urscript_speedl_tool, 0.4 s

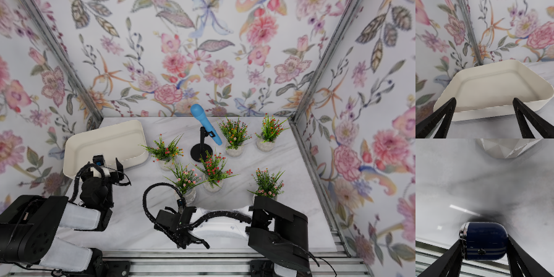R -64 771 179, -5 98 18, 94 -1 34, 63. L -421 648 410, -37 7 93, 91 22 34, 94. Camera 794, 0 77 64, 100 0 0

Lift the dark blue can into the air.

speedl(in_tool([0.015, 0.002, -0.081, 0.01, 0.01, 0.00]), a=5) # right
rq_move(195) # right
speedl(in_tool([0.000, 0.000, 0.000, 0.00, 0.00, 0.00]), a=5) # left
rq_move(0) # left
